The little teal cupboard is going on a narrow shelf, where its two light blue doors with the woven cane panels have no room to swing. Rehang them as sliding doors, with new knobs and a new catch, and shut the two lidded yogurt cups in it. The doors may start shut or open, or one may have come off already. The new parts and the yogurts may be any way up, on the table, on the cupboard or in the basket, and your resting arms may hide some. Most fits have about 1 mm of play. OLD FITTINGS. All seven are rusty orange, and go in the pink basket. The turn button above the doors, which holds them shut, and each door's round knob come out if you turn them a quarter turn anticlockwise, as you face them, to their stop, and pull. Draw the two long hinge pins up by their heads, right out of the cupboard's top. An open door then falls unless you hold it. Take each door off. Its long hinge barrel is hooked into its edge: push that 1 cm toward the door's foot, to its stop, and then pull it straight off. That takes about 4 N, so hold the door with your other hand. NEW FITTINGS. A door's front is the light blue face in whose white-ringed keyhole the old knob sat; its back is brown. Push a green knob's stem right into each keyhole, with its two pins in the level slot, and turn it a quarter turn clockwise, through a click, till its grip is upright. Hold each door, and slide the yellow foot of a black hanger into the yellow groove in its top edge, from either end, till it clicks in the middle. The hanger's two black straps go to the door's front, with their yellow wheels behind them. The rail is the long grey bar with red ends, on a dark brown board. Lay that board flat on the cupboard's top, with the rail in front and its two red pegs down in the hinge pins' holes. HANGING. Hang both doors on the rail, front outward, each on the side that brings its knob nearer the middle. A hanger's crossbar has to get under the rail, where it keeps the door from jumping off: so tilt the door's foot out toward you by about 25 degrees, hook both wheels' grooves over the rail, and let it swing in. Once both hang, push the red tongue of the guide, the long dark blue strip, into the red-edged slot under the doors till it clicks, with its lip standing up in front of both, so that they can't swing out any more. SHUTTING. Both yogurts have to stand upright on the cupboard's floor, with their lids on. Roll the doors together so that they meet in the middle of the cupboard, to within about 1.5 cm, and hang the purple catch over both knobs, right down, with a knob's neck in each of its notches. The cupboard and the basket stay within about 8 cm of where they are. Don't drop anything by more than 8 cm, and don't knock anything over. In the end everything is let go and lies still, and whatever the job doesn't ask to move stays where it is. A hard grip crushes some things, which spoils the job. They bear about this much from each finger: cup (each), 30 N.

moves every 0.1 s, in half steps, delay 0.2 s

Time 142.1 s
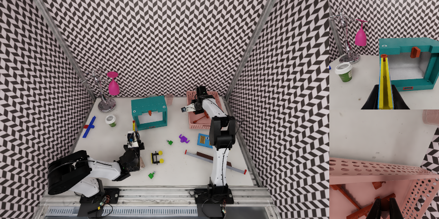C550 R546698414488588546475452584014 L451673352486499599599500514014

R503550476487500500500
R503550476487500500500
R503546476487500500500
R502540477487500500500
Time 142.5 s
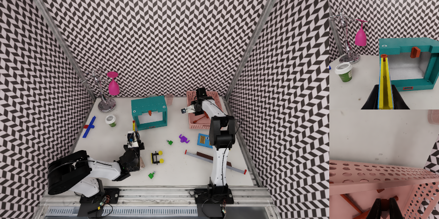C550 R546701414488588546475452584014 L451673352486499599599500514014

R503534479487500500500
R502532477487500500500
R503532476487500500520
R503532476487500500520
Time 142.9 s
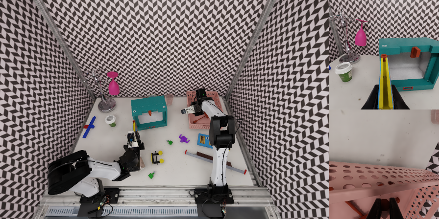C550 R546702414488588546475452584014 L451673352486499599599500514014

R503530479487500500512
R503524482490500501500
R501514486493500501500
R502504490
